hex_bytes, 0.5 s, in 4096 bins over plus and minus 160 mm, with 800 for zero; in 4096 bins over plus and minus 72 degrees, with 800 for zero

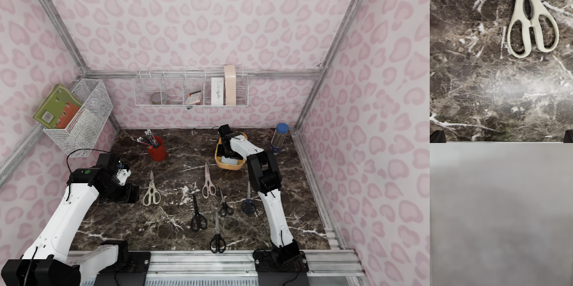R 79 864 626, 7 94 34, 98 0 -18, 88. L -363 718 310, 0 99 16, 100 0 1, 85. Camera 885, -1 77 64, 100 1 0

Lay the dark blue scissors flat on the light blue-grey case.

8D98115927FC8017FE00180080080080080080008D
